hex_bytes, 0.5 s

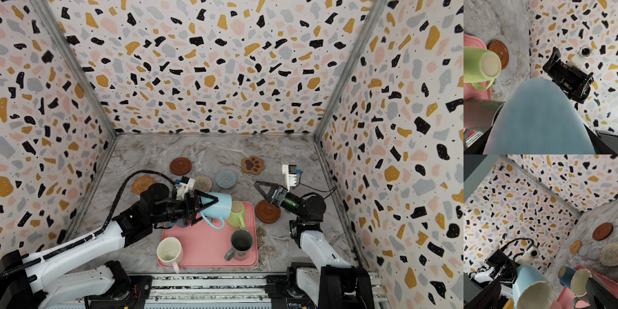R 106 616 393, -87 -16 46, 15 81 57, 90. L -53 646 327, 92 28 29, 29 -96 1, 79. Camera 886, 2 76 65, 100 -2 0

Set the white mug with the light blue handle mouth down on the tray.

7F77FC8017FE8037F400A73E74D7C7BFB7699DD950
